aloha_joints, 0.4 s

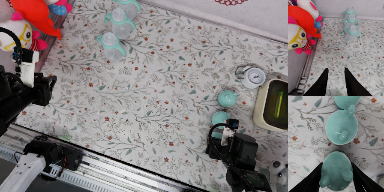R joints 8 68 26 -23 0 0, 242 -272 34, 42 5 -91, 14 -99 1, 66. L joints 9 46 52 -53 3 3, 236 334 237, 71 6 -71, 8 -100 0, 40. Camera 156 7 762, 22 6 -97, 31 -95 1
[0.153, 0.794, 0.916, -0.924, 0.055, 0.048, 0.42, 0.136, 1.194, 0.449, -0.405, -0.004, 0.004, 0.71]

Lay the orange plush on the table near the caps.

[0.089, 0.854, 0.736, -0.602, -0.160, -0.008, 0.59, 0.136, 1.190, 0.441, -0.420, -0.006, 0.008, 0.89]
